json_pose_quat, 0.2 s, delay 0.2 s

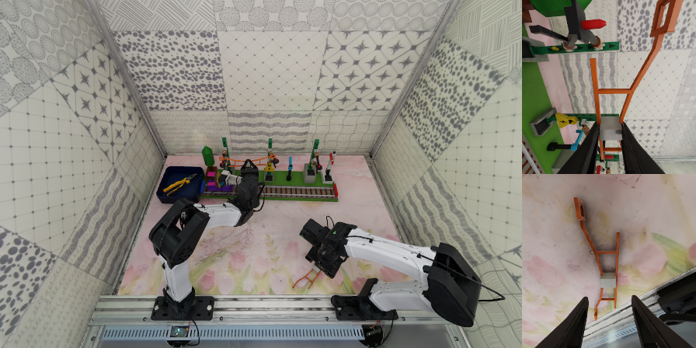R 122 -167 57, 1 1 -100, -65 -76 -2, 59. L 462 95 228, 99 10 -4, 4 -4 100, 28. Camera -135 44 878, 64 0 -76, 0 -100 0
{"right": {"position": [0.122, -0.167, 0.057], "rotation": [0.008, -0.939, 0.344, -0.002], "gripper": 0.059}, "left": {"position": [0.462, 0.095, 0.228], "rotation": [0.454, 0.495, 0.522, 0.525], "gripper": 0.028}}

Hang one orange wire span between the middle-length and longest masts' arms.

{"left": {"position": [0.481, 0.089, 0.225], "rotation": [0.482, 0.473, 0.521, 0.522], "gripper": 0.000}}
